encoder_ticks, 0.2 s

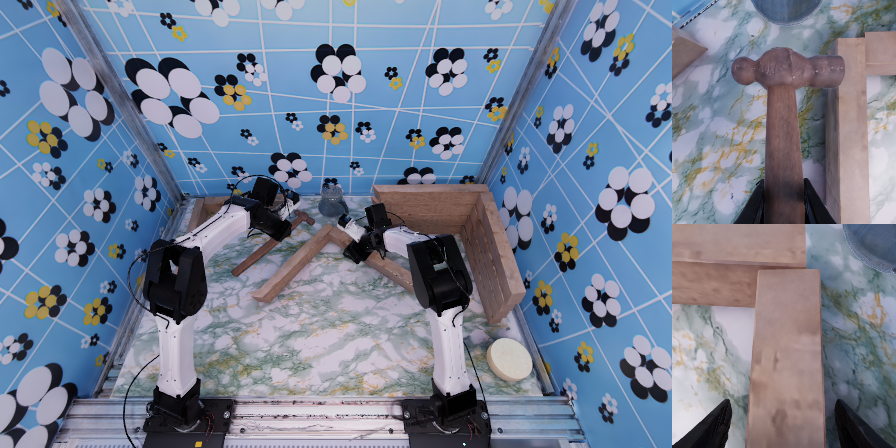R joints 17 126 85 -15 -20 -32, 488 -99 26, 39 48 -79, 80 -59 4, 71. L joints -19 122 102 -42 7 17, 490 118 110, 39 -26 -88, -60 -80 -3, 26. Camera -118 -59 882, 64 1 -77, 1 -100 -1
2239,3487,3013,1872,1816,1686,71,1837,3431,3207,1575,2132,2243,26

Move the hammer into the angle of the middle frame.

2232,3448,3018,1839,1806,1680,72,1793,3337,3092,1614,2116,2201,0
